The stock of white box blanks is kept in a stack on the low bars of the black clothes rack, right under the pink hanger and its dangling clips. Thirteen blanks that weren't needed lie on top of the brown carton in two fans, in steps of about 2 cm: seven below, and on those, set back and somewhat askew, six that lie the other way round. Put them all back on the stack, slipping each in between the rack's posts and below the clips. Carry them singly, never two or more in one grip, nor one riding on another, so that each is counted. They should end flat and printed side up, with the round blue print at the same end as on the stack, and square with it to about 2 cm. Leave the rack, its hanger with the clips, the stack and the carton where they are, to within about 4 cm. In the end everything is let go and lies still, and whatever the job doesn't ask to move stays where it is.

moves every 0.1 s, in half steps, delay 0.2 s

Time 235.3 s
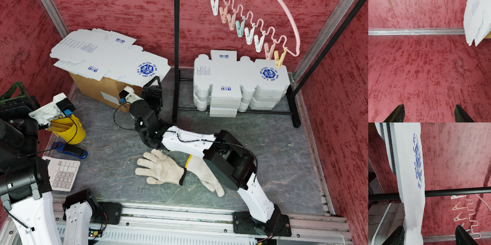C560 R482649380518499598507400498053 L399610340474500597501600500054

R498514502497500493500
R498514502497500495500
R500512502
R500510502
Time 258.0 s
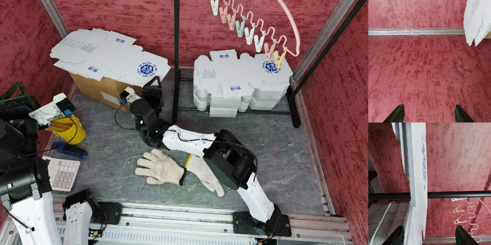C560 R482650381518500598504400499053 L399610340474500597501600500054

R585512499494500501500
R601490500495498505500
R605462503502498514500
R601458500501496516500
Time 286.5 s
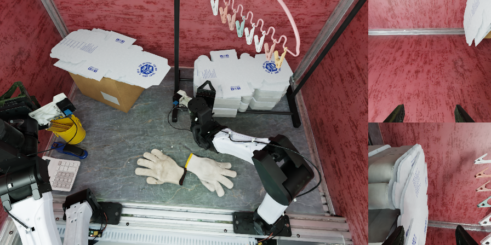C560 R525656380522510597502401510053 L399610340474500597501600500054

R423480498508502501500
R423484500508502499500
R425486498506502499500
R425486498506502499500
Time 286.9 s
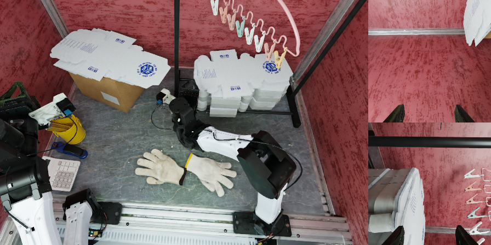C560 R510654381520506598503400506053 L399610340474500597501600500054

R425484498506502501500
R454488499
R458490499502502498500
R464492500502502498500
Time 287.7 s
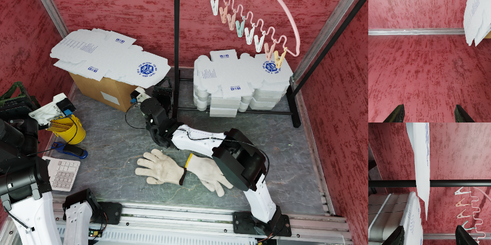C560 R489651381519502598503400501053 L399610340474500597501600500054

R480494501
R478492500
R484492497502498500500
R488496500
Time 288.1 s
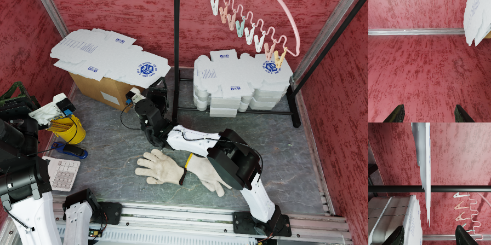C560 R486651381519501598503400501053 L399610340474500597501600500054

R488498500
R484496501
R484496499
R490498498
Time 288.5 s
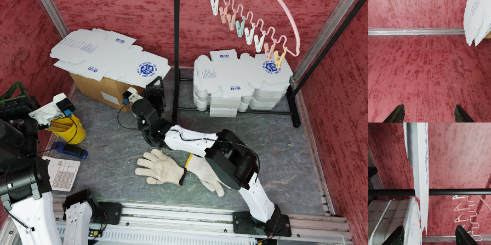C560 R484651381518501598503400500053 L399610340474500597501600500054

hold
hold
hold
R499498492502500502500
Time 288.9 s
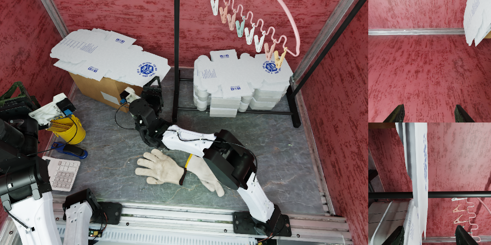C560 R482651381518501598503400500053 L399610340474500597501600500054

R501496482503502505500
R502496464504498511500
R506498448506496515500
R523496443508490526500
R541472446512486538500
R564448458516484553500
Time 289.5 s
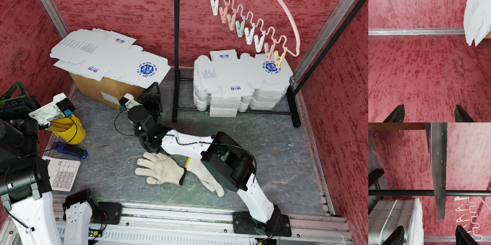C560 R481658375516503599500400503053 L399610340474500597501600500054

R572440469516478561500
R578448478516476563500
R587462490512476563500
R576470496511478556500
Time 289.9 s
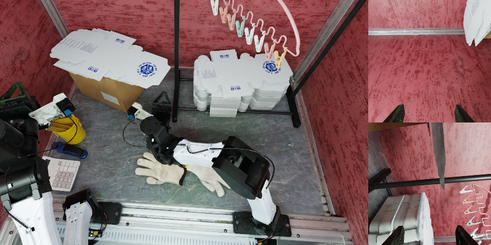C560 R492657368509502600518402501053 L399610340474500597501600500054

R570472495510476554500
R568472495510474554500
R572474491508474554500
R576470492507474556500
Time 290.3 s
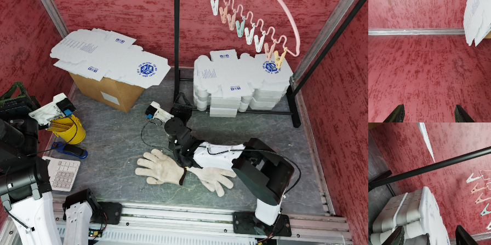C560 R505659368501503600536407502053 L399610340474500597501600500054

R572470491507474556500
R571474489507472556500
R569478489505472556500
R569480487503470555500
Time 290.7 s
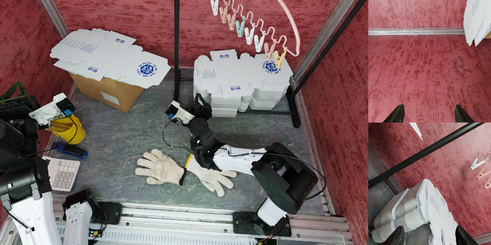C560 R519660369494503600554416506053 L399610340474500597501600500054

R567476484503470555500
R564476482503470555500
R560478481501470555500
R558482479501468555500
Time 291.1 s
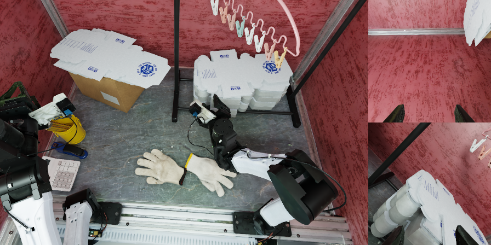C560 R533662369486504599570430513053 L399610340474500597501600500054

R560484479500468553500
R558484477500468553500
R557482475500468551500
R555482474498468550500
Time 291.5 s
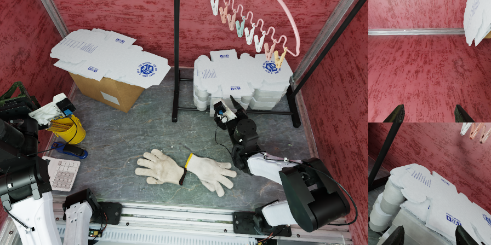C560 R547664369479504598583449520053 L399610340474500597501600500054

R555482472498468548500
R553484474496468548500
R554490476497470544500
R554502480494474539500
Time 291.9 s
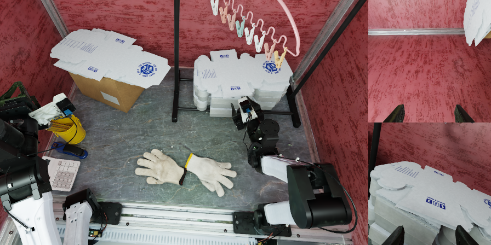C560 R561664369472502596591469527053 L399610340474500597501600500054

R549510486492478535500
R538502488493480531500
R530492493498482526500
R511482492503484517500
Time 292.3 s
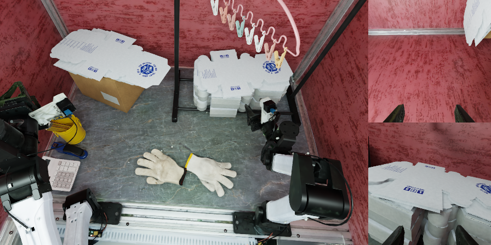C560 R573669368468503595594489532053 L399610340474500597501600500054

R509484497504486513500
R506488499502488511500
R514490502502492511500
R514490500503494509500
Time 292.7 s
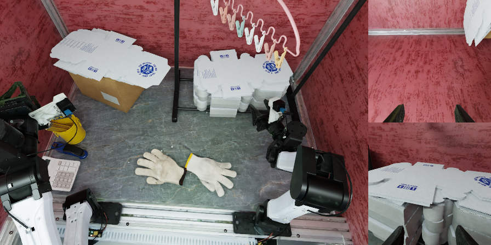C560 R577669369464501593593496536053 L399610340474500597501600500054

R509490497503494509500
R504490501503494507500
R501490504503494505500
R499492508504496503500
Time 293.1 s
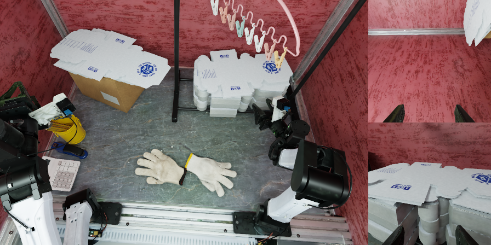C560 R579669371463501593593501537053 L399610340474500597501600500054

R499492506
R498492502
R498488498
R497488495
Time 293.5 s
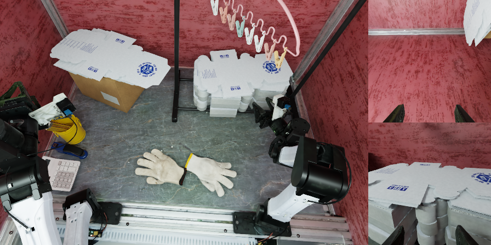C560 R579670373463501593593502537053 L399610340474500597501600500054

R497486493
R497488493
R497488493
R495490495
R497492495
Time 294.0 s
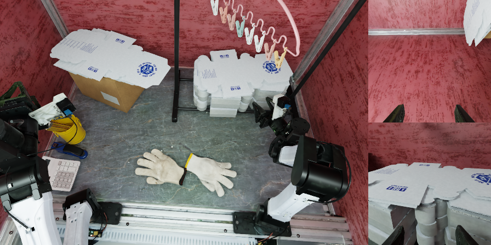C560 R579670373463500593593501537053 L399610340474500597501600500054

R497494495
R499498496
R499498496
hold
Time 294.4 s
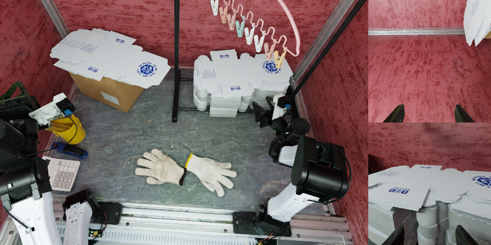C560 R579669373462499592592501538053 L399610340474500597501600500054

hold
hold
R500500498500500502460
R500500498500500502460
R500500498500500502465
